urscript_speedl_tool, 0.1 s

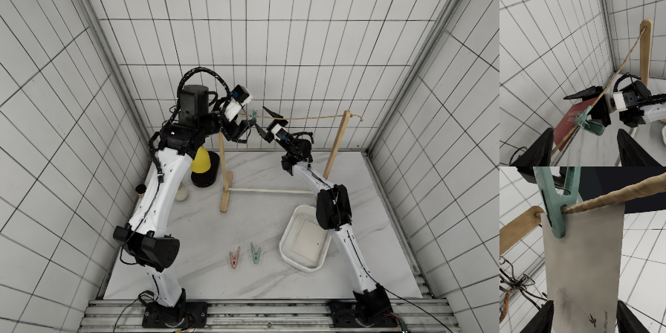R 38 518 676, -73 -64 23, 66 -58 48, 56. L -9 430 563, 73 26 63, 54 34 -77, 60. Camera 896, 0 76 64, 100 0 0

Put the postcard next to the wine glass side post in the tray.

speedl(in_tool([0.002, -0.020, -0.031, 0.24, -0.02, 0.40]), a=5) # right
rq_move(135) # right
speedl(in_tool([0.000, 0.000, 0.000, 0.02, 0.02, 0.02]), a=5) # left
rq_move(88) # left
